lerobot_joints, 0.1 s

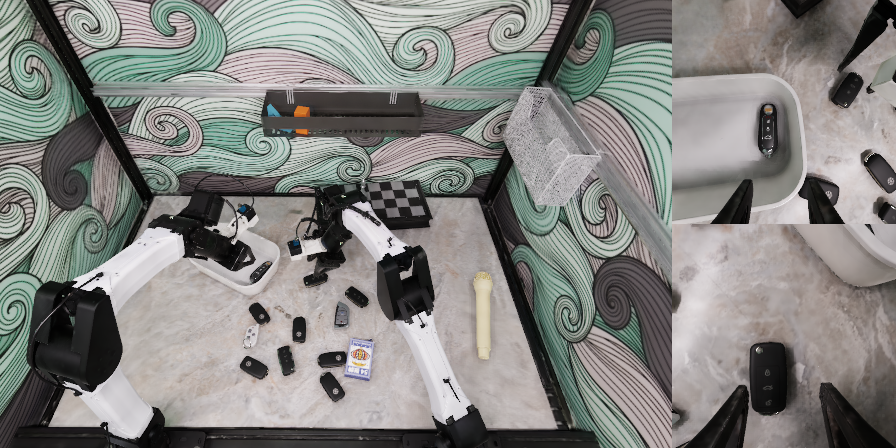R joints 25 150 140 -75 -31 -84, 429 -3 58, -16 49 -86, 94 35 2, 49. L joints -13 99 77 -42 15 16, 395 163 144, 36 -35 -86, -57 -82 10, 38. Camera -127 -63 887, 65 0 -76, 1 -100 0
{"right_j1.pos": 25.3, "right_j2.pos": 150.5, "right_j3.pos": 139.5, "right_j4.pos": -75.1, "right_j5.pos": -30.9, "right_j6.pos": -84.0, "right_grip.pos": 52, "left_j1.pos": -13.0, "left_j2.pos": 99.4, "left_j3.pos": 77.3, "left_j4.pos": -41.6, "left_j5.pos": 14.9, "left_j6.pos": 16.1, "left_grip.pos": 41}

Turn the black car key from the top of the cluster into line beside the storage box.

{"right_j1.pos": 24.7, "right_j2.pos": 150.8, "right_j3.pos": 139.0, "right_j4.pos": -77.4, "right_j5.pos": -32.8, "right_j6.pos": -85.6, "right_grip.pos": 51, "left_j1.pos": -13.1, "left_j2.pos": 99.3, "left_j3.pos": 77.2, "left_j4.pos": -41.8, "left_j5.pos": 14.9, "left_j6.pos": 16.4, "left_grip.pos": 39}
